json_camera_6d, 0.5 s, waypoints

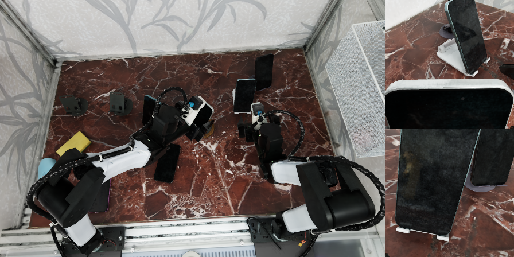R 228 -42 869, -3 -69 73, 97 -18 -14, 91. L 30 -50 820, 68 -42 60, 67 68 -29, 90. Camera 864, -2 -39 -92
{"right": {"position": [0.228, -0.042, 0.869], "rotation": [-0.228, -0.704, -0.673, 0.973, -0.184, -0.138], "gripper": 0.091}, "left": {"position": [0.030, -0.050, 0.820], "rotation": [0.286, -0.599, -0.748, 0.673, 0.681, -0.288], "gripper": 0.090}}

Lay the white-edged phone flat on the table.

{"right": {"position": [0.228, -0.042, 0.869], "rotation": [-0.228, -0.703, -0.673, 0.973, -0.184, -0.138], "gripper": 0.091}, "left": {"position": [0.034, -0.055, 0.815], "rotation": [0.277, -0.593, -0.756, 0.674, 0.681, -0.287], "gripper": 0.091}}
